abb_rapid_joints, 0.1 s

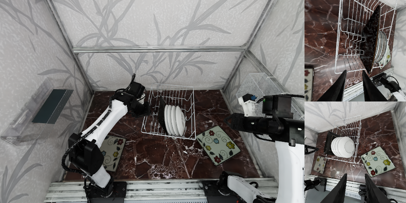R joints -10 59 90 -85 -20 3, 207 -283 350, 60 25 -76, 0 -95 -32, 40. L joints -26 95 91 -59 15 -31, 339 90 230, 28 -42 -87, -4 -91 42, 35. Camera -114 66 876, 64 -1 -77, -1 -100 0
T_ROB_R: MoveAbsJ [-9.8,59.1,90.1,-84.9,-19.9,3.3], vmax, fine, tool0;
T_ROB_R: g_MoveTo 39.5;
T_ROB_L: MoveAbsJ [-26.3,95.1,91.4,-59.5,14.6,-30.9], vmax, fine, tool0;
T_ROB_L: g_MoveTo 35.0;

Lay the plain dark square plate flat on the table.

T_ROB_R: g_MoveTo 40.4;
T_ROB_L: MoveAbsJ [-25.7,96.1,94.0,-51.7,22.7,-31.6], vmax, fine, tool0;
T_ROB_L: g_MoveTo 35.7;
